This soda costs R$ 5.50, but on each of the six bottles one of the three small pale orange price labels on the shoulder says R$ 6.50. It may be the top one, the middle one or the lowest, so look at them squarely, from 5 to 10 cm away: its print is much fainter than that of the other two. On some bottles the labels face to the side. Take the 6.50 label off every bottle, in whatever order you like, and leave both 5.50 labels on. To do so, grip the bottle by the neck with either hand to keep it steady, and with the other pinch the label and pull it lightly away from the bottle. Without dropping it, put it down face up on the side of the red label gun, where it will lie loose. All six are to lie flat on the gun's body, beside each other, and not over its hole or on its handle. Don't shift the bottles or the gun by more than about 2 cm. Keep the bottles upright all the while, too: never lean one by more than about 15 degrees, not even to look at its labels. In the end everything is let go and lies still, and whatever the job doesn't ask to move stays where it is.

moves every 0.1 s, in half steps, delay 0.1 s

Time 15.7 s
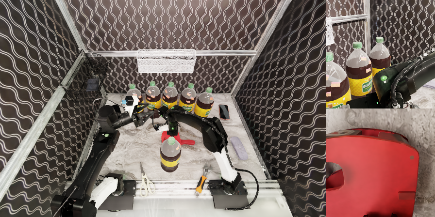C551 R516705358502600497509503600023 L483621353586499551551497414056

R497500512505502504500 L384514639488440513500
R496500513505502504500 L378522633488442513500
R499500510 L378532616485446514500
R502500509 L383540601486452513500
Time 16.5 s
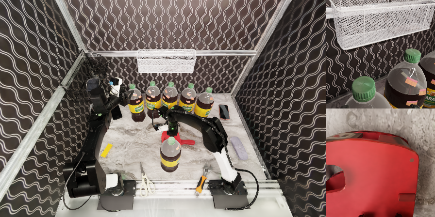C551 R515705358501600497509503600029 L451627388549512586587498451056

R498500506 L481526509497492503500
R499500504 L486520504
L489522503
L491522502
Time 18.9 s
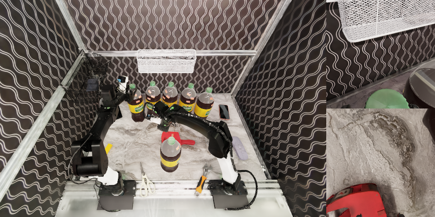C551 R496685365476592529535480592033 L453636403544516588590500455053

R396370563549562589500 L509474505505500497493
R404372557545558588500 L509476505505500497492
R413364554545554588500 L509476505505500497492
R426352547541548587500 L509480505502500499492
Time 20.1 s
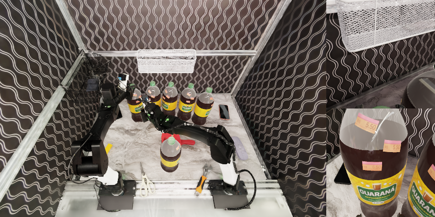C551 R470657379449537578584503554033 L454632404544513589589501455031

R482460497505500512500 L500504500
R483462495505500512500 L500506500
R483462495505500512500 L500504500
R487466496505500510500 L500504500
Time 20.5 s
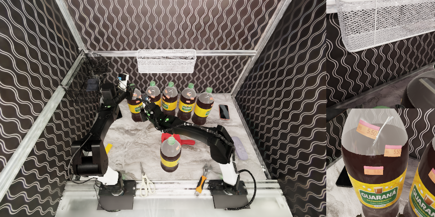C551 R469656379448535578584505554033 L454632404544513589589500455031

R492476498504500507500 L500504500
R498488501 L500504500
L500504500
L500504500
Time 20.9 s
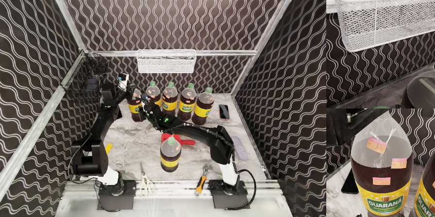C551 R467651379447531579584507554033 L454632404544513589589500455031

L500504500
L500504500
R495502511 L500504500
R487504521 L500504500
R476510539500504500500 L500504500
R472520552 L500504500
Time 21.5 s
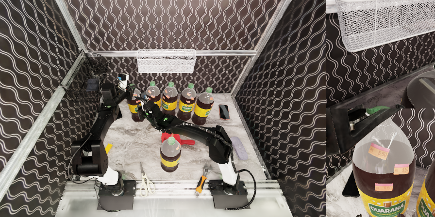C551 R465650380446529579584508554033 L454632404544513589589500455031

R477526550 L498504499
R489532545495504494500 L498504499
R499530533494502492500
R498524522495500494500
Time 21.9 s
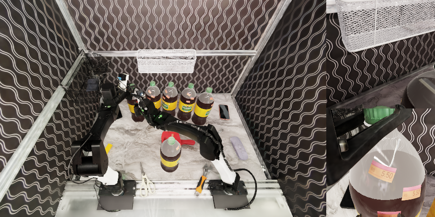C551 R459652387447527580585509552033 L454632404544513589589500455031

R500520513495500494500
R504520507495498494500
R505520506495498494500
R505522506495498494500
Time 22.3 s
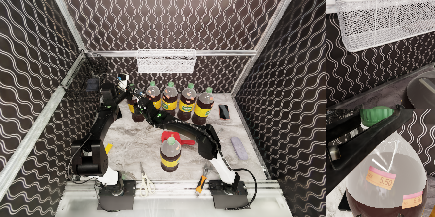C551 R459652388448527581585509552033 L454632404544513589589500455031

R505522506495498494500
R505520506495498494500
R505520506495498494500
R505520506495500494500
R503516503
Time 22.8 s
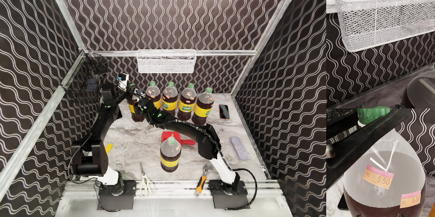C551 R459652389448528580585509552033 L454632404544513589589500455031

R500510500
R497498495
R497492495
R497492497
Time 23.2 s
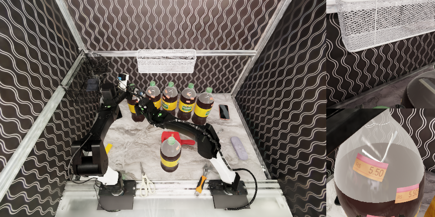C551 R460656390448531580585508552033 L454632404544513589589500455031

R499490498
R500492500
R500492500
R500494500
R500494500
R502496501
R502496501
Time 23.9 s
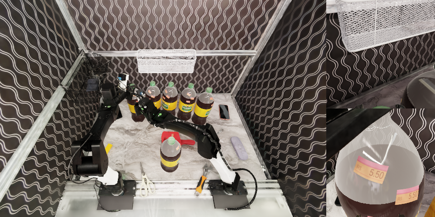C551 R460655390448531580585508552033 L454632404544513589589500455031

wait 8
R500498500502500501495
R499498502502500501495
R499498502500500500492
R499498502500500500492
R499498502500500500492
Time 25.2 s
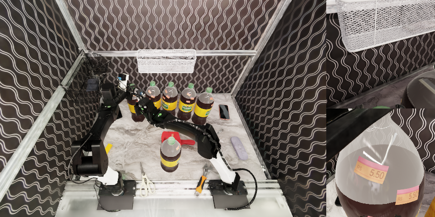C551 R460655390448531580585508552025 L454632404544513589589500455031

R498498499500498500492
R496500499500498500492
R496500499500498500495
R496500499500498500495
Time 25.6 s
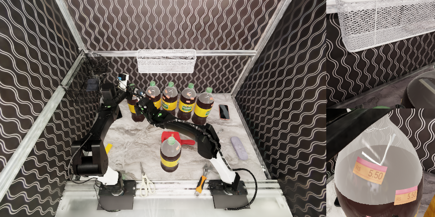C551 R460655390449531580585508552022 L454632404544513589589500455031

R502498494500498500506
R505496489
R510494480
R516492473
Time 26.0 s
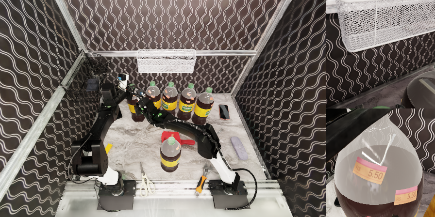C551 R460655390449531580585508552022 L454632404544513589589500455031

R537496465498500491500
R556500458497502482500
R571510456494496465500
R578514456494490450500
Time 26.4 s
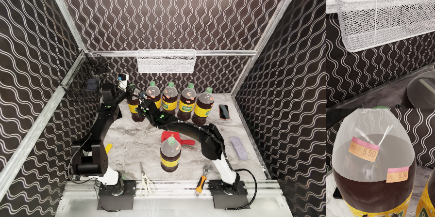C551 R464657386449534579585506552022 L454632404544513589589500455031

R584524454489480436500
R588542449483470424500
R600566438472458417500 L500502500500500500526
R610582430464450410500 L500502500500500500526
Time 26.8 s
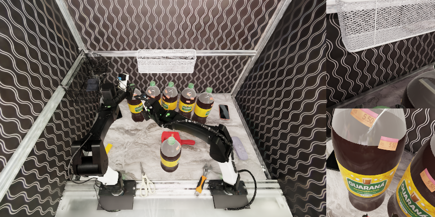C551 R474658380453550573579486560022 L454633404544514589589500455036

R618584416453446413500 L501490502504500501515
R624580403443444417500 L501460504514500502500
R630578392436444421500 L501450504518500501500
R636586386431446421500 L499450504516500501500
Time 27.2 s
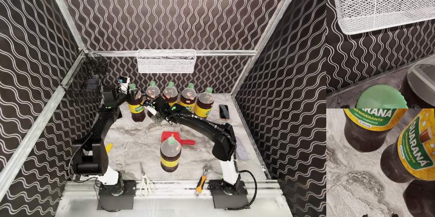C551 R487668374463576554558473577022 L454639403544521587589496455056

R630592390435446425500 L499452504516500501500
R623602394437448425500 L499458502515500500500
R605596404443452438500 L502472501510500501500
R592578412449456447500 L501486498
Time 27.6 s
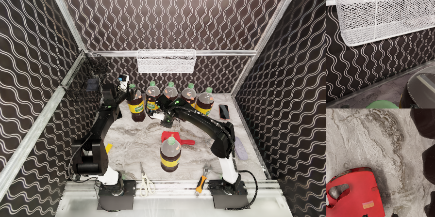C551 R505677362484596522527483595022 L454635404544515588589499455056

R571556427460468465500 L501492498
R558546438467480476500 L499494498
R544540450474488482500 L501496498
R535524460479494487500
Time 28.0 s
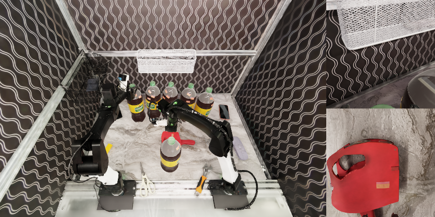C551 R511684356495600508512493599022 L454634404544514589589500455056

R528512469484496491500 L501496498
R527510471484498491500
R527510471486498490500
R527510471486498490500
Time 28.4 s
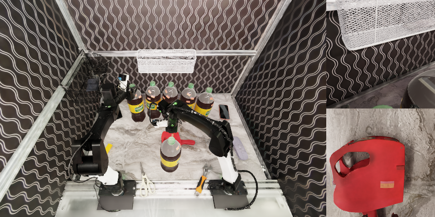C551 R512685355496600505510495599022 L454633404544514589589500455056

R527510472488498490500
R518502480492498493500
R512496489
R503492497
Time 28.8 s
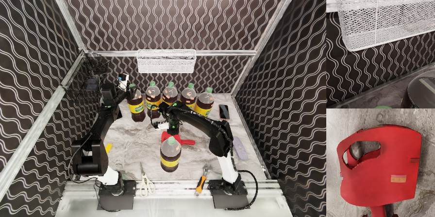C551 R515688351500600500509500600022 L454633404544514589590500456056

R500492500
R499492502
R499492502
R499494502
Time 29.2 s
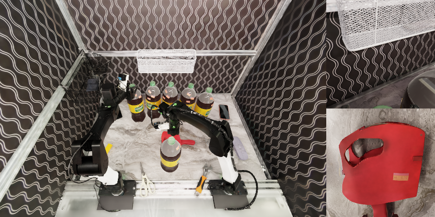C551 R516687351501600499509501600022 L454633404544514589590500456056

R499496502
hold
hold
hold
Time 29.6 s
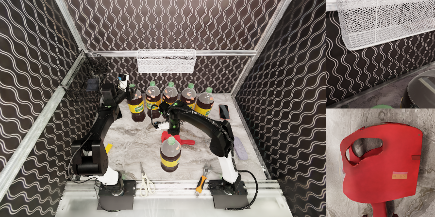C551 R516686351500600500509500600022 L454633404544514589590500456056

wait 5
R498512501 L493498488
R498524501 L488496478
R498548501 L480492455
R495566503 L469496437
R492568506 L479508423484510497495
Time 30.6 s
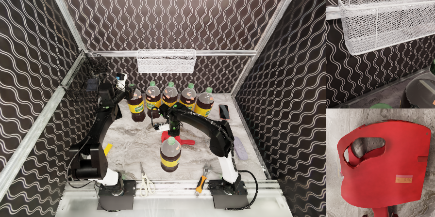C551 R516690350501600498509502600022 L453629401544512589590501456056

R486562511505500506500 L495512417471518498495
R483546514507500506500 L530530427458518507492
R486536513507500506500 L554540437450516514492
R488530511505500504500 L569548456453518532492
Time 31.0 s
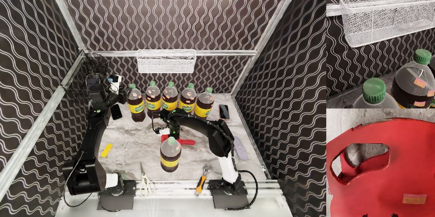C551 R517701350502600498509502600022 L451624388546519587588499453047

R491526508 L574560469457522548492
R491518508 L567574491465528556492
R494514505 L560590509470534560494
R497512503500500500514 L548602529477528551500
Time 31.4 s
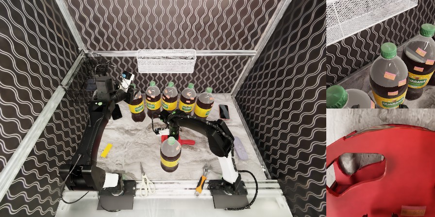C551 R516703350500600500509500600022 L464622384551537577581510442036

R498512501500500500507 L541596539485522544500
R499510502 L525574536493512531500
R499510502 L515550534498506522500
R500508500 L505534524500502515500
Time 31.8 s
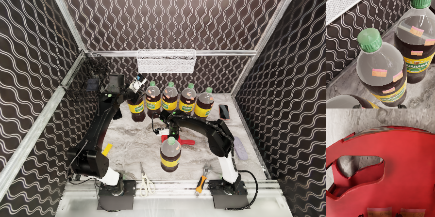C551 R516704351499600500509500600029 L470632388550552569571522433034

R500508500 L503526518500500508500
R500506500 L504526514
R500506500 L505526512
R500504500 L505526512
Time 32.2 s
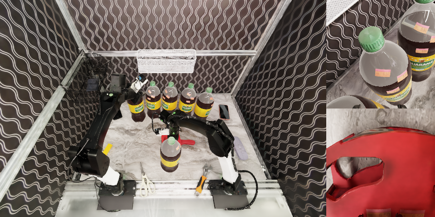C551 R516704351499600501509500600029 L470633389548553570570525433034

R500504500 L507526512
R500504500 L505524510
R500504500 L504524507
L501516504
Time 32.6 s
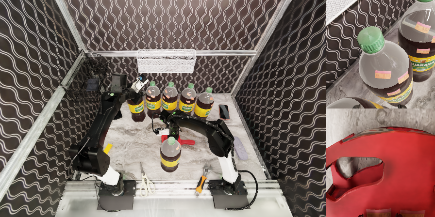C551 R516704351499600500509500600029 L471633390548553570570526433034

L500510500
L500506500
L501506498
hold
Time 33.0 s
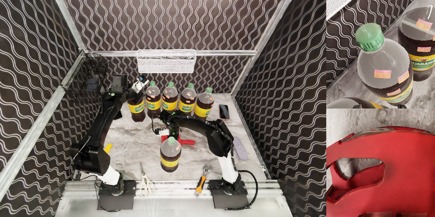C551 R516705351500600500509500600029 L471635391548554569569525433034

hold
hold
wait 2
R500488500
R500476500
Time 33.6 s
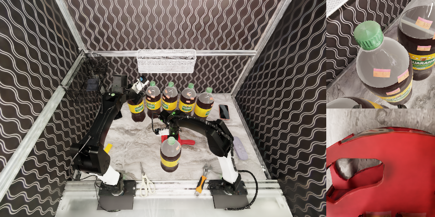C551 R516705351499600500509500600029 L471636391548554569569525432034

R490452507502502501500
R481430515503504503500
R465410535516512523500
R457400546526520541500
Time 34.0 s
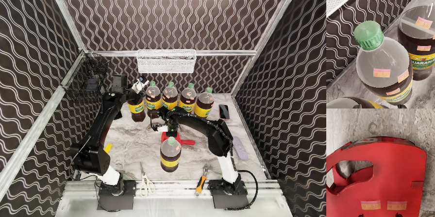C551 R512697354495600504509497600029 L471636391548554569569525432034

R458394552530528561527
R450370564540534578527
R444346571544536592514
R436334577546536599500
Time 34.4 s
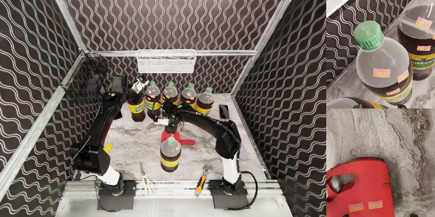C551 R509687360479597515521490597056 L471636391548554569569525432034

R432330582545536603500
R435326587544536605500
R438328590542538600500
R442328591541538595500
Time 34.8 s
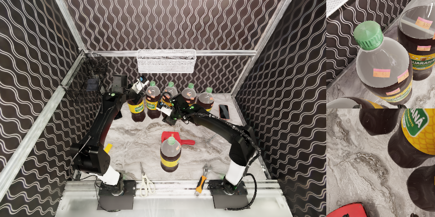C551 R502668372445572542547486587056 L471636391548554569569525432034

R449334587541538589500
R459344582538540584500
R471364579535540579500
R478380575532540576500
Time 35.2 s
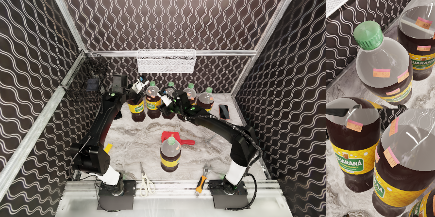C551 R494650385433541562566494575056 L471636391548554569569525432034

R487402567530534567500
R492410554528530560500
R499418533527522550500
R505422520526516541500
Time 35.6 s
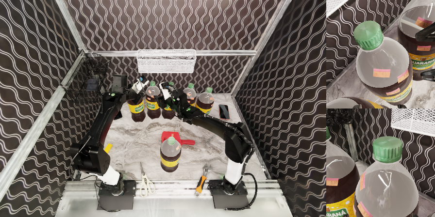C551 R491642395437518575577504564056 L471636391548554569569525432034

R504434507522510531500
R504452501516508523500
R502468499509506517500
R501480498507504512500
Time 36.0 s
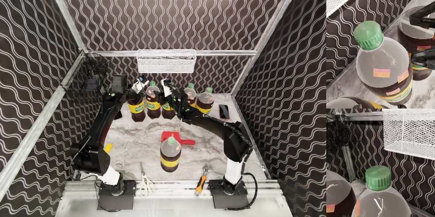C551 R492635398439505579579508561056 L471636391548554569569525432034

R499484496507504510500
R499484496507504510500
R499484496505502510500
R497484495504500507500
